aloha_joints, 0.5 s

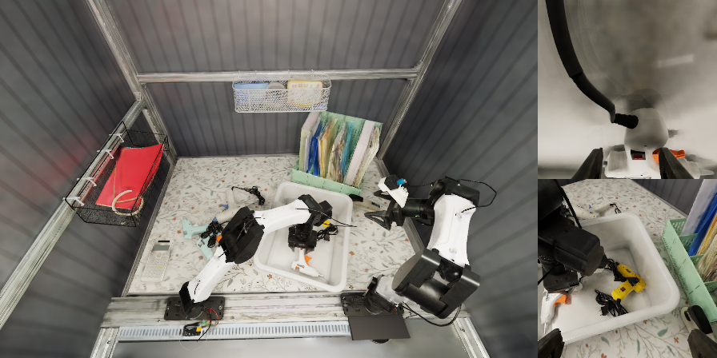R joints -37 74 73 -89 -58 -90, 240 -304 267, 49 69 -53, 82 -58 0, 93. L joints -60 135 115 -78 7 -47, 187 -77 40, -20 5 -98, -20 -98 -1, 47. Camera -150 33 875, 64 0 -77, -2 -100 -2
[-1.053, 2.357, 2.003, -1.362, 0.129, -0.829, 0.50, -0.652, 1.291, 1.270, -1.551, -1.018, -1.570, 1.00]

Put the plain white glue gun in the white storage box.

[-1.040, 2.172, 2.235, -1.588, 0.136, -0.848, 0.51, -0.652, 1.291, 1.270, -1.551, -1.018, -1.570, 1.00]
